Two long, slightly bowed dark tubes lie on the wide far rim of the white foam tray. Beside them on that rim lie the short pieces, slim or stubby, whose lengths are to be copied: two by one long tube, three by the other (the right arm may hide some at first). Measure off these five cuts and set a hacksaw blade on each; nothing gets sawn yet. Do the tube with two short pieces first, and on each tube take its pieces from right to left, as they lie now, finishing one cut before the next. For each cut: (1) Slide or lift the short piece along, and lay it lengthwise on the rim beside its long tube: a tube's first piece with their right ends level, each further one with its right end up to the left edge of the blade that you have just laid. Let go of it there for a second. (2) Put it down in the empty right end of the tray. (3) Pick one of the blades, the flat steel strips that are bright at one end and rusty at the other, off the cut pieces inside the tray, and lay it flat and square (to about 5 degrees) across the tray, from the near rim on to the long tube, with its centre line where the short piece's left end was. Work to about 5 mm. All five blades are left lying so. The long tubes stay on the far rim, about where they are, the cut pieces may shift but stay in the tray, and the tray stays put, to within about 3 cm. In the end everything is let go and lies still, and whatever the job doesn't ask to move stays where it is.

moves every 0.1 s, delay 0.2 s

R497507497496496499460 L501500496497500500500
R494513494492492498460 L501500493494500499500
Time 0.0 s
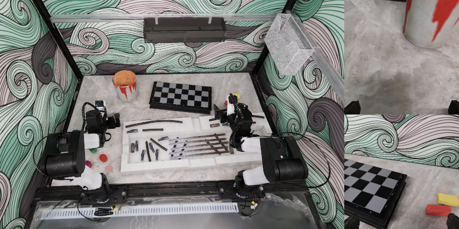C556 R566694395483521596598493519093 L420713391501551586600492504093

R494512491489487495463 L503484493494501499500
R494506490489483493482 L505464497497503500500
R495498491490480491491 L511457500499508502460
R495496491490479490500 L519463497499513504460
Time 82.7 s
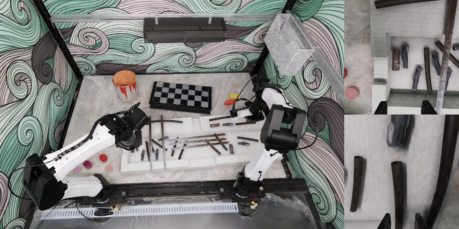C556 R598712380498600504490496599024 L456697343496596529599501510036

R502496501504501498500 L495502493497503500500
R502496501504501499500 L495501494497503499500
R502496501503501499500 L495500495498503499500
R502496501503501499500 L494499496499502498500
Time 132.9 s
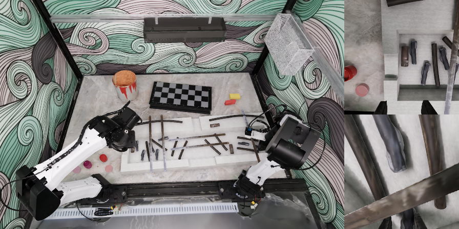C556 R612724348490599500544505590023 L452695341498596529600500507036

R470462505502494503511
R457478507501492504511
R455489507502492504506
R455494507502493504500
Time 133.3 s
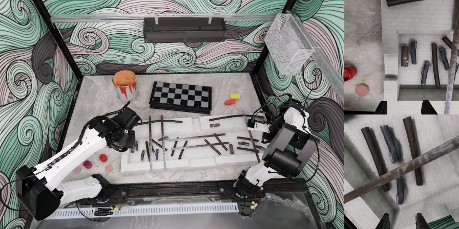C556 R609709352491600504539500592030 L452695341498596529600500507036

R455497506502494504500
R454498508502493504500
R466497506503496503500
R467497508503497503500
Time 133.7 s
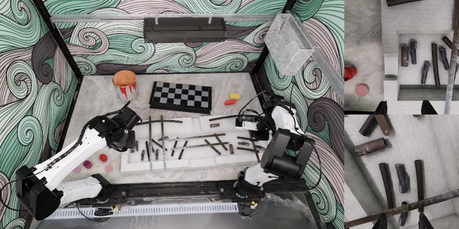C556 R594709354488599503528501596033 L452695341498596529600500507036

R465497509504496503500
R456498512504493504500
R466498509504496503500
R466498509504496504500
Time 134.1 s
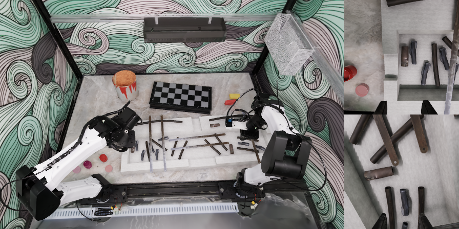C556 R583709356485599502521501598033 L452695341498596529600500507036

R464498510504496504500
R455498511504493504500
R465498509503496504500
R466500510503496504500
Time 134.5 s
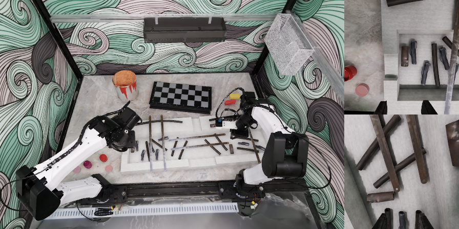C556 R571710358483598503512500599033 L452695341498596529600500507036

R463500512502496504500
R455500513503493505500
R464498513503495505500
R464495516504496505488
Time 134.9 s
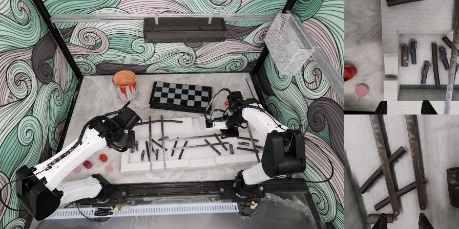C556 R560711359480598501504500600033 L452695341498596529600500507036

R461495518505495505488
R452496518505493505493
R462496515504495505500
R464500516505496505500
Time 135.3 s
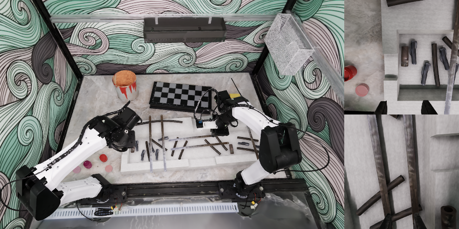C556 R549712361478597500497499600022 L452695341498596529600500507036

R466503516505496505500
R466505515505495505500
R475509513504497505500
R484510512504499504500
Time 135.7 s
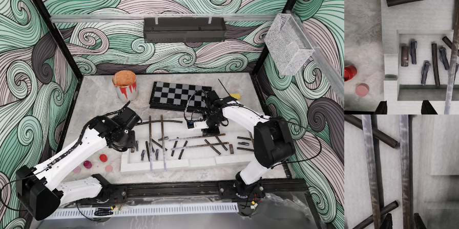C556 R539714362476597500490498599021 L452695341498596529600500507036

R489511510503500503500
R492512505502500503500
R493511502
R494509500501499502500
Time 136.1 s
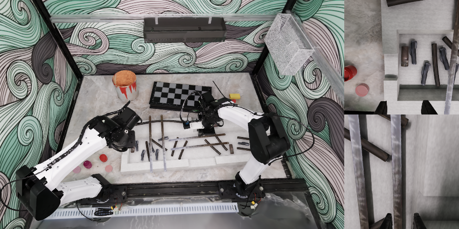C556 R535718365474597501489496599021 L452695341498596529600500507036

R494507500500499501500
R495507499
R496508497498500501500
R496507497
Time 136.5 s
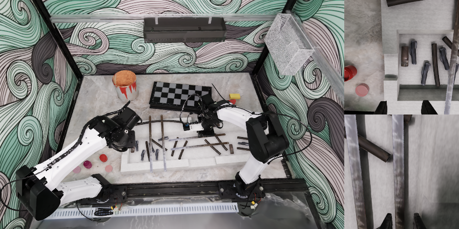C556 R535721364474597501489496599021 L452695341498596529600500507036

R496504498
R495502499
R495500500
R495500500
